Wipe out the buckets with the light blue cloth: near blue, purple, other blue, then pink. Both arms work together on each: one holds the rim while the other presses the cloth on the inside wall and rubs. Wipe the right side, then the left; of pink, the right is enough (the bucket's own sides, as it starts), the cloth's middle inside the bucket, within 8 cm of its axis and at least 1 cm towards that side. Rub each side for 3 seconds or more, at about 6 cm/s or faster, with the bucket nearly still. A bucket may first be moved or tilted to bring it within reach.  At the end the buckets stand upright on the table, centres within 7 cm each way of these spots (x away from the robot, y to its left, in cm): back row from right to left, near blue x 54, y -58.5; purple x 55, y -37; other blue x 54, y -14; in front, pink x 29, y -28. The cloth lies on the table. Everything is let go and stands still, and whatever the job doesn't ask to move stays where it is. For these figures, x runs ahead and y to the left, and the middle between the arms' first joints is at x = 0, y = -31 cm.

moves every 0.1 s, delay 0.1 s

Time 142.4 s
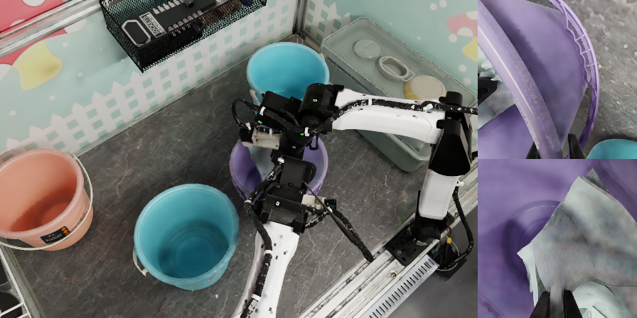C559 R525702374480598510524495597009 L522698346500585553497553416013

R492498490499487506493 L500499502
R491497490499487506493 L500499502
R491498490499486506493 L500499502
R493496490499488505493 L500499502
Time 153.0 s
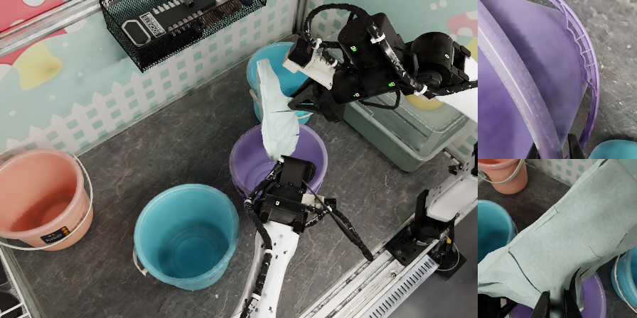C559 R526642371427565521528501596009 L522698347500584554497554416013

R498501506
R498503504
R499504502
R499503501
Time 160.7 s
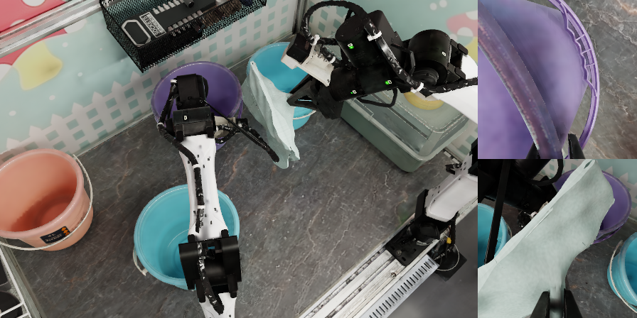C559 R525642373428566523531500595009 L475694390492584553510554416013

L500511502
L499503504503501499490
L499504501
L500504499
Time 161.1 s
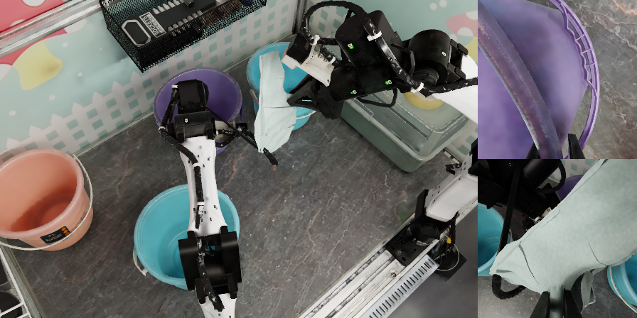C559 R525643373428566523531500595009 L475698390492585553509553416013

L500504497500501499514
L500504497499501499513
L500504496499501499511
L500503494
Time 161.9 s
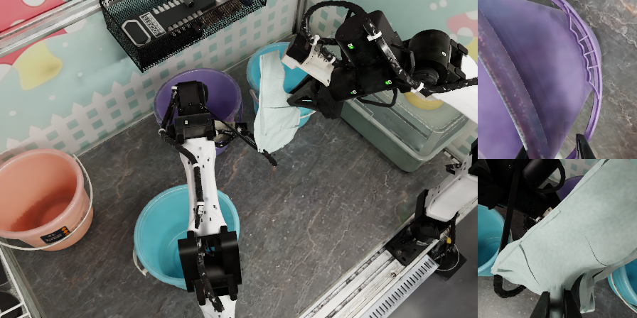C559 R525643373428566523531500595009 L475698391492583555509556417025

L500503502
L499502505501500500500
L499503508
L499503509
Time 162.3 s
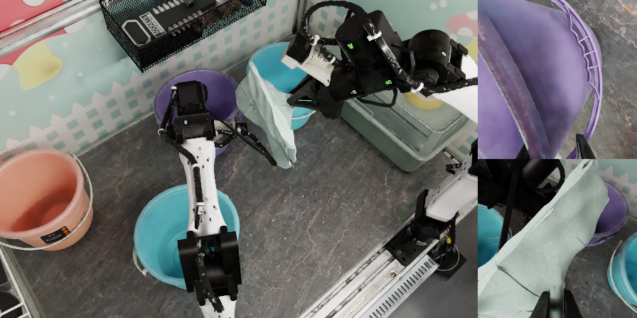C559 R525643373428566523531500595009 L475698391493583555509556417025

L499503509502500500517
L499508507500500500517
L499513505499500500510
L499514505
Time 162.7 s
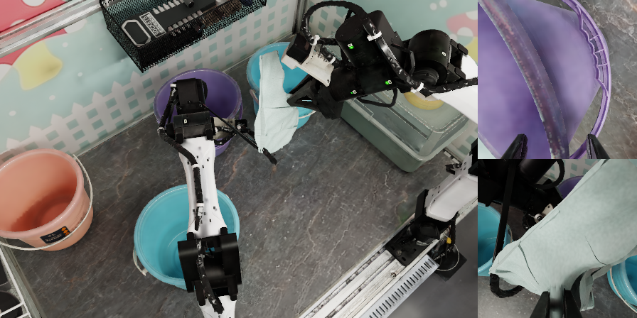C559 R525643373428566523531500595009 L475695392492582557509558419041

L499514505
L499513505
L499512504
L500510502
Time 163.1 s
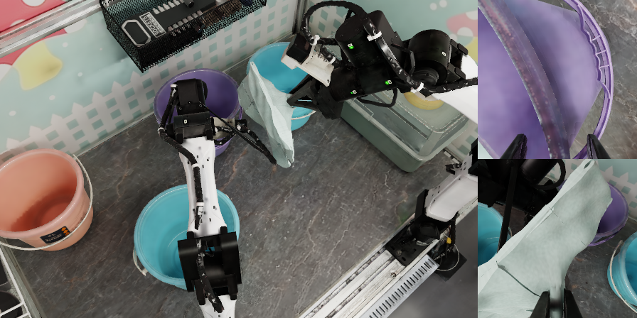C559 R525643373428566523531500595009 L475696393492581558509558419042

L500504501
hold
L500497500
L500498499
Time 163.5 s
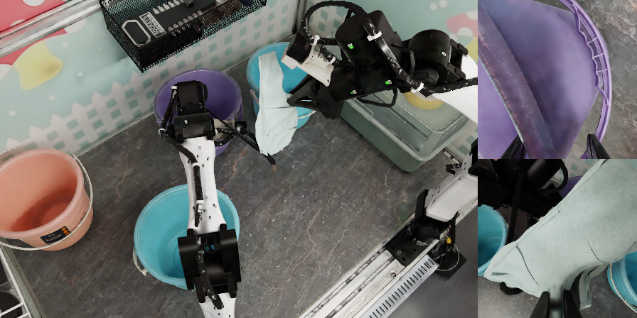C559 R525643373428566523531500595009 L475699394493582557509557418042

L500498499
hold
L500498499
hold
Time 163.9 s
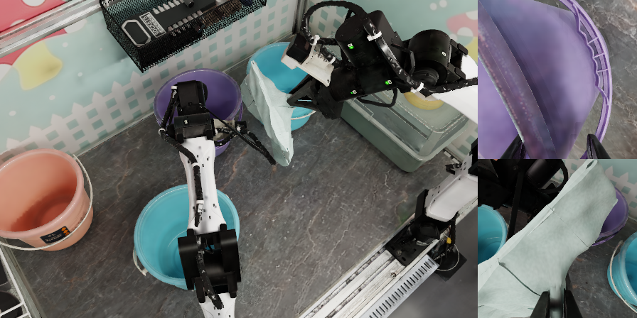C559 R525643373428566523531500595009 L475699394493582557509557418042

L500498499
hold
hold
hold
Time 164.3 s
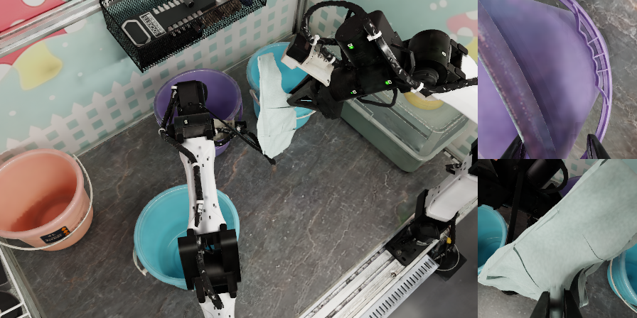C559 R525643373428566523531500595009 L475699394493582557509557418042

hold
hold
hold
hold
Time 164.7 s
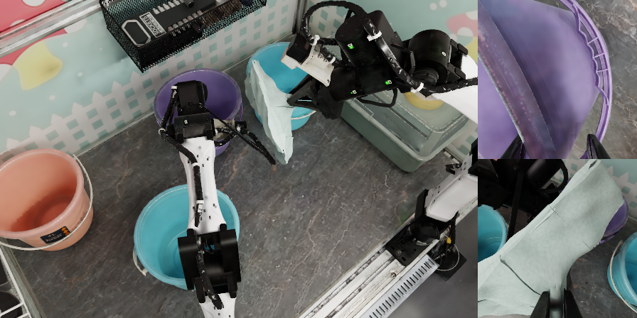C559 R525643373428566523531500595009 L475699394493582557509557418042

hold
hold
hold
hold
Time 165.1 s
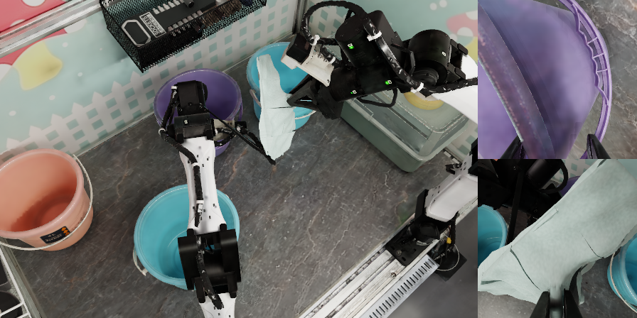C559 R525643373428566523531500595009 L475699394493582556509557418042

hold
hold
hold
hold
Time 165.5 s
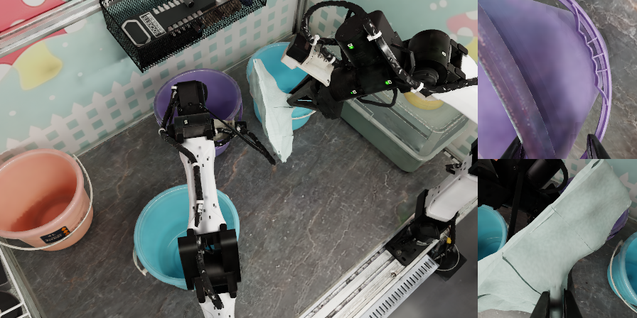C559 R525643373428566523531500595009 L475699393493582556509557418042

hold
hold
hold
hold
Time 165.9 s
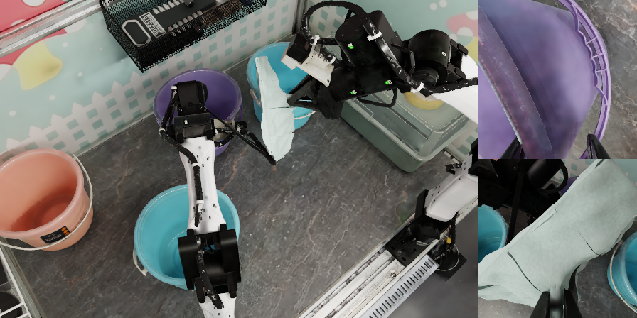C559 R525643373428566523531500595009 L475699393493582556509557418042

L500495498
L500491496
L501479489
L502467484
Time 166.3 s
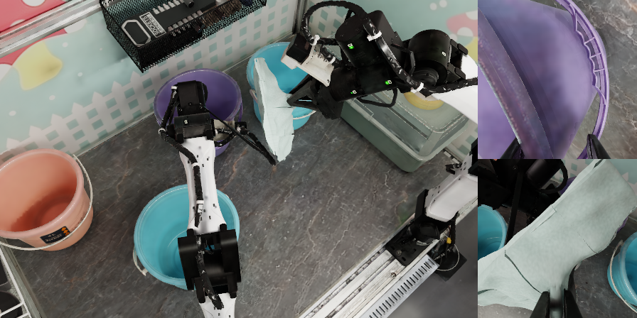C559 R525643373428566523531500595009 L475699393493583556509556418042

L502456474501500500506
L502450467501500500506
L502460460
L502476455499499500500
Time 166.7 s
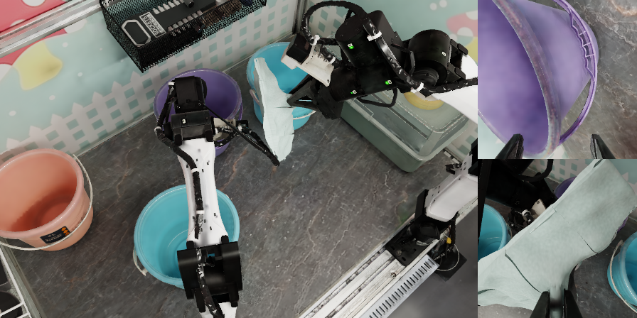C559 R525643373428566523531500595009 L476687385492582556509557418047

L502493455
L501497462
L500498465501499500500
L500495466
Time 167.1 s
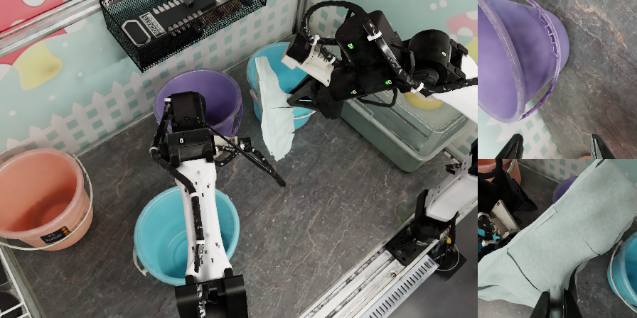C559 R525643373428566523531500595009 L477683368492585552510553416047

L500491466503499500500
L500491466503499500500
L500493466
L501496465
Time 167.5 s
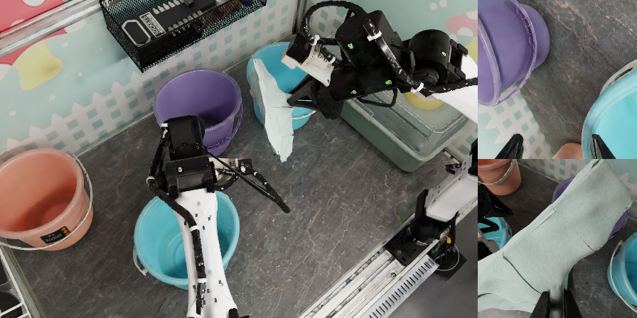C559 R525643373428566523531500595009 L477681353491585552512553416047

L502498464501500500500
L503498464
L503498464500501499500
L502500462
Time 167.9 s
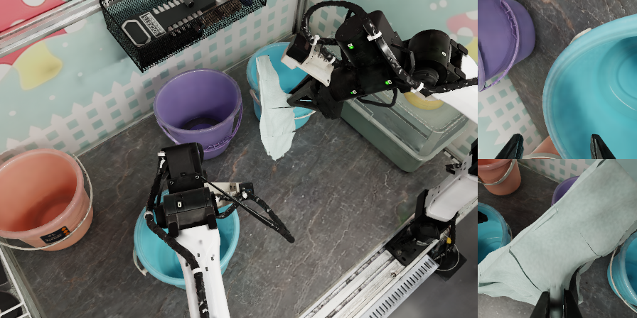C559 R525643373428566523531500595009 L477680339490584553513554417047

L503502461498500499500
L504504458497500498505
L505504458497501498505
L504505458497501498500
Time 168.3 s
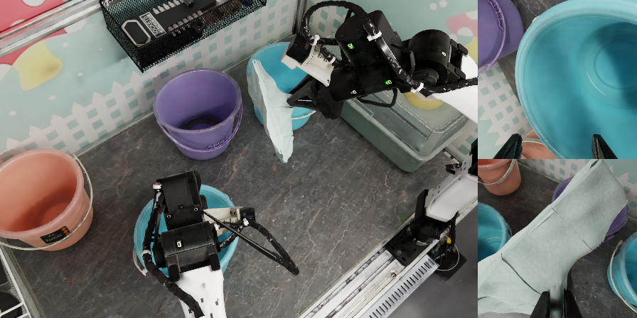C559 R525643373428566523531500595009 L477678326489584553514554417050

L505506458497501498500
L506507458496501498500
L506507459496501498500
L505506472496502497500
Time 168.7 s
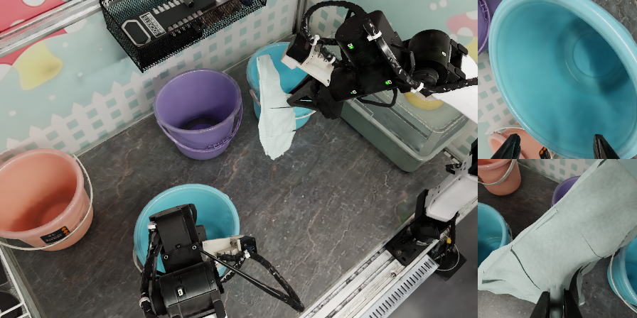C559 R525643373428566523531500595009 L477678311487584553515554417052

L505507476496502497505
L505507479496502497505
L505508478496502497500
L505506480497502497500
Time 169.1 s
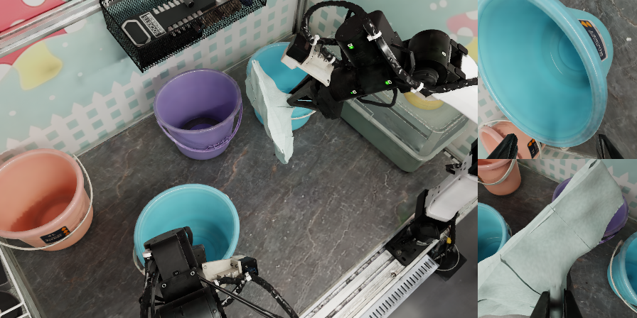C559 R525643373428566523531500595009 L478679303487585552516553417056

L505505484497503497500
L505506488497503497500
L505506494497503497500
L505506495497502497500
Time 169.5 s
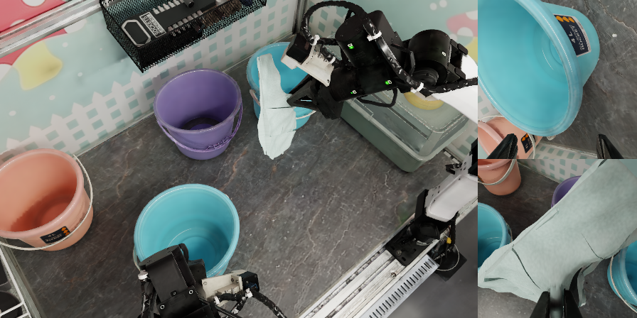C559 R525643373428566523531500595009 L478679296487585551516553416056

L504505495498502497500
L503504493498502497500
L503504493498502497500
L504504494498502497500
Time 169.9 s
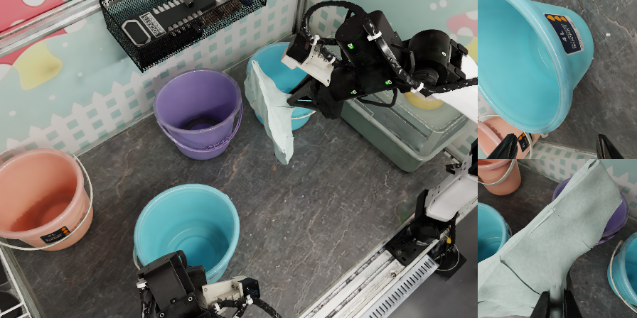C559 R525643373428566523531500595009 L478679294487585551516552416056

L504504498498502497500
L504504500498502497500
L503504502498502497500
L503504502498502497500
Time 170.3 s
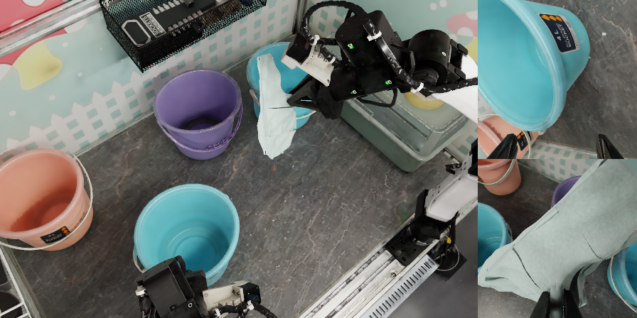C559 R525643373428566523531500595009 L479679292487585550515552416056

L503504502498502497500
L503503502499501497500
L502502502
L501502502
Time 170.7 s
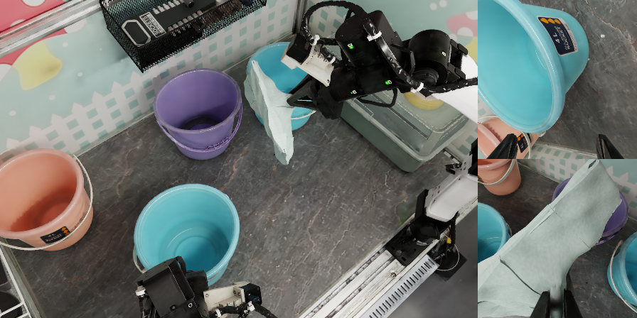C559 R525643373428566523531500595009 L479679292489586551515552416056

L500502502
L500502501
hold
hold
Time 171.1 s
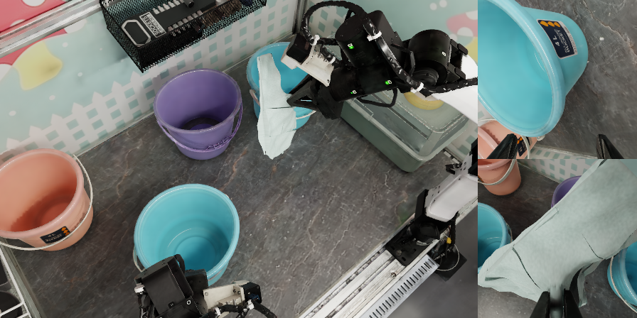C559 R525643373428566523531500595009 L479680292490586550515551415056

hold
hold
hold
hold
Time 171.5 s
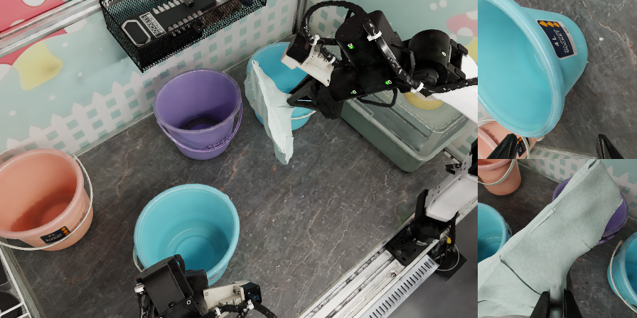C559 R525643373428566523531500595009 L479680292490586550515551415056

hold
hold
hold
hold
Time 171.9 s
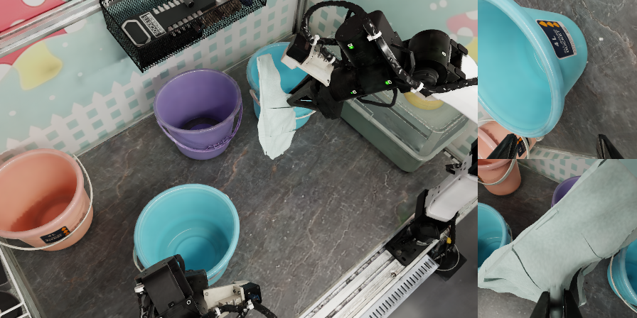C559 R525643373428566523531500595009 L479680292490586550515551415056

hold
hold
hold
hold
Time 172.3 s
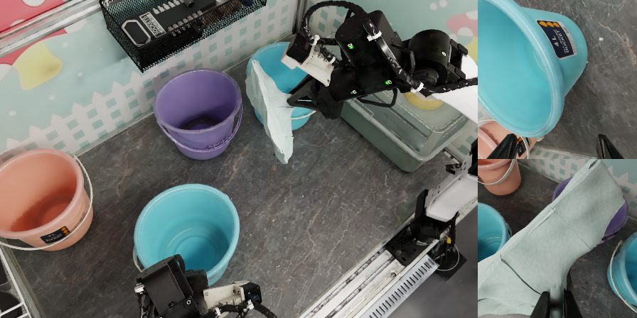C559 R525643373428566523531500595009 L479680292490586550516551415056

hold
hold
hold
hold
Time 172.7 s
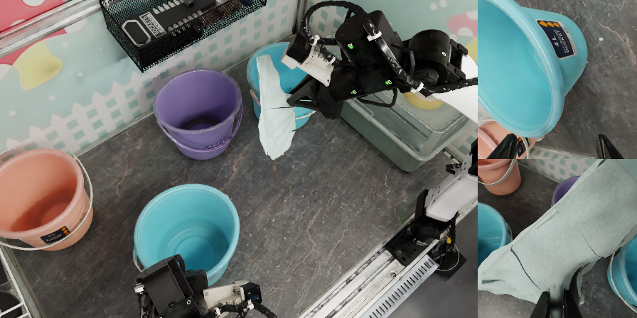C559 R525643373428566523531500595009 L479680292490586550516551415056

hold
hold
hold
hold
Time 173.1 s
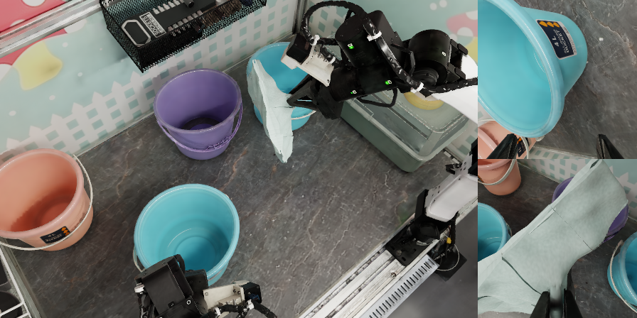C559 R525643373428566523531500595009 L479680292490586550516551415056

hold
hold
hold
hold
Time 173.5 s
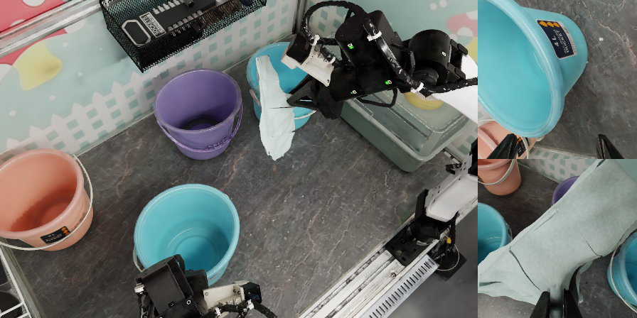C559 R525643373428566523531500595009 L479680292490586550516551415056

hold
hold
hold
hold
